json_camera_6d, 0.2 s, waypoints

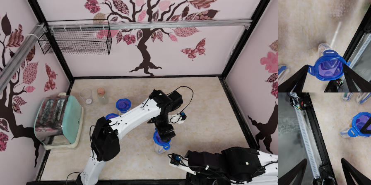R 175 315 635, -45 46 77, 29 -74 61, 83. L 117 194 777, 16 70 70, 31 64 -71, 86. Camera 882, -2 -64 -77
{"right": {"position": [0.175, 0.315, 0.635], "rotation": [-0.845, -0.496, -0.198, 0.290, -0.738, 0.609], "gripper": 0.083}, "left": {"position": [0.117, 0.194, 0.777], "rotation": [0.938, -0.329, 0.110, 0.307, 0.635, -0.709], "gripper": 0.086}}

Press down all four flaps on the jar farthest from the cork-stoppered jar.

{"right": {"position": [0.176, 0.314, 0.634], "rotation": [-0.847, -0.490, -0.204, 0.282, -0.741, 0.609], "gripper": 0.082}, "left": {"position": [0.117, 0.198, 0.783], "rotation": [0.932, -0.340, 0.127, 0.309, 0.559, -0.769], "gripper": 0.085}}
